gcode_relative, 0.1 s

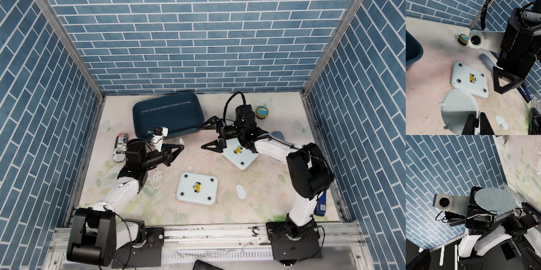R 328 37 222, -13 99 -10, -43 -15 -89, 87. L 306 125 189, 48 -85 -23, -62 -51 59, 4. Camera -112 43 980, 51 -1 -86, -4 -100 -1

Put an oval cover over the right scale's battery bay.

T1 G91 G1 X0.0 Y0.0 Z0.0 A0.0 B0.0 C0.0 S87.4
T2 G91 G1 X0.9 Y-1.2 Z1.3 A-0.2 B-0.6 C-0.5 S0.0
